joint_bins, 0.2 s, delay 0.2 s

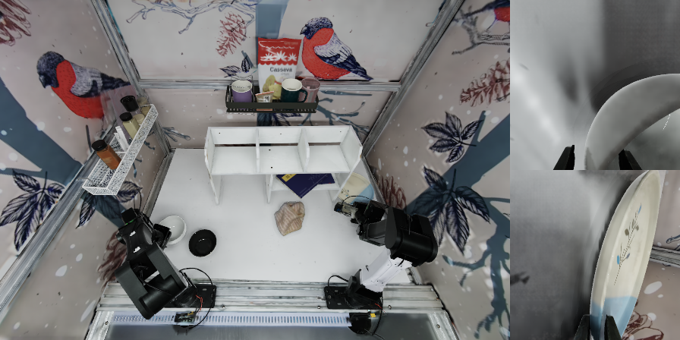R joints -21 102 27 44 -8 -94, 381 -425 14, 84 -17 -52, 51 -11 85, 9. L joints 42 74 41 -50 13 -32, 185 421 48, 24 -8 -97, 93 -27 25, 33. Camera -115 60 889, 63 0 -78, 1 -100 0

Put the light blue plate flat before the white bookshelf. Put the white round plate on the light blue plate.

127 128 128 128 126 128 4 128 127 128 128 128 128 26
